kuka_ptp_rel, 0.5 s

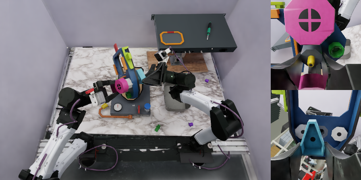R joints 31 86 51 79 -54 97, 209 1 392, -4 91 41, 48 38 -79, 44. L joints -23 39 45 12 51 17, 176 100 391, 25 -95 18, -79 -31 -52, 36. Camera -164 42 956, 49 -1 -87, -1 -100 1

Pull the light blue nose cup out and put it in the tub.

R: PTP_REL {A1 -0.14, A2 -0.08, A3 0.21, A4 -0.40, A5 -0.23, A6 -0.19}
R: GRIP(29.3)
L: PTP_REL {A1 0.00, A2 0.00, A3 0.00, A4 0.00, A5 0.27, A6 0.00}
L: GRIP(19.2)
